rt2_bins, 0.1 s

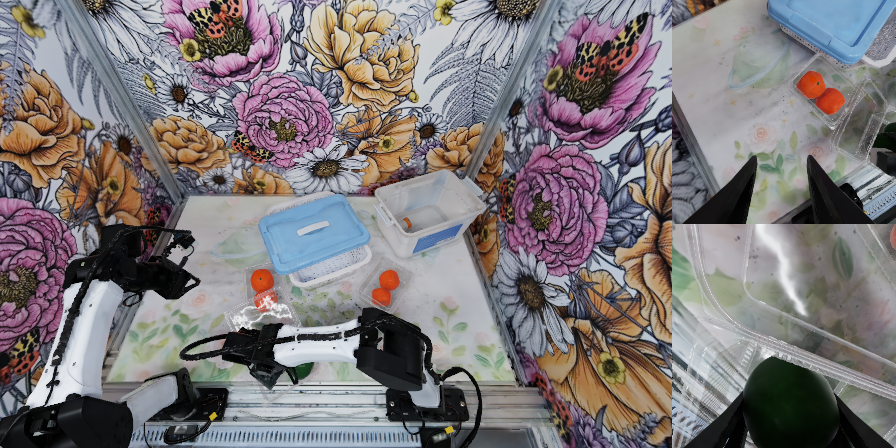R 90 83 39, 17 11 -98, 83 -55 8, 65. L 247 305 209, 45 -27 -85, -51 -86 0, 51. Camera -123 -68 867, 64 -1 -76, 0 -100 1

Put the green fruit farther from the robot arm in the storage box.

0 127 128 132 128 128 128 91 128 128 128 128 128 128 115
